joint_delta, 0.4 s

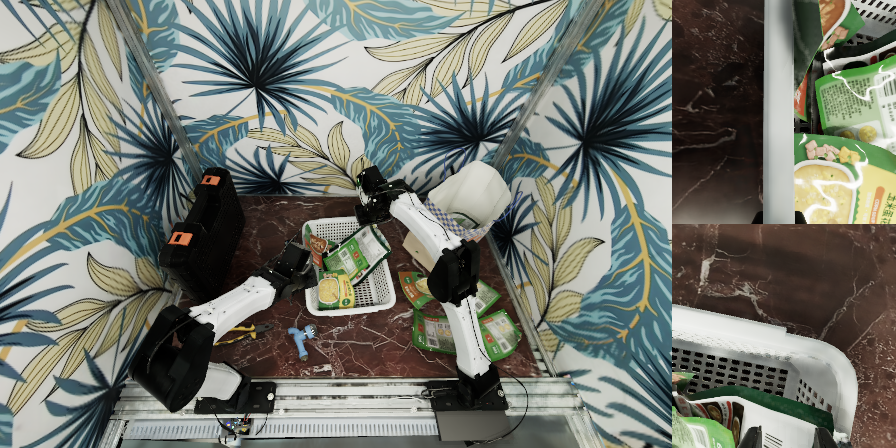R joints 28 133 133 -65 4 9, 491 -58 158, 39 13 -91, 31 -95 -1, 27. L joints -30 81 46 -18 -2 -42, 312 130 96, 52 -26 -82, 10 -93 36, 10. Camera -103 64 880, 62 -2 -78, -1 -100 2

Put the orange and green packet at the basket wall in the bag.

R575265175647593613538 L501501499500495492490
